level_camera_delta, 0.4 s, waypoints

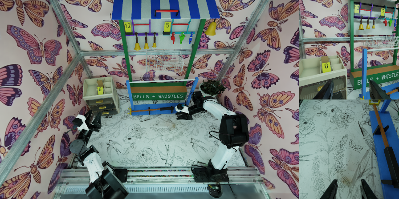R 195 760 462, -76 65 -2, -6 -5 100, 32. L -305 575 370, 26 -27 93, 96 1 -27, 50. Camera 903, -1 78 63, 100 1 0

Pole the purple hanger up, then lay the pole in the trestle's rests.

R500490492501499500501 L500500500500500500501
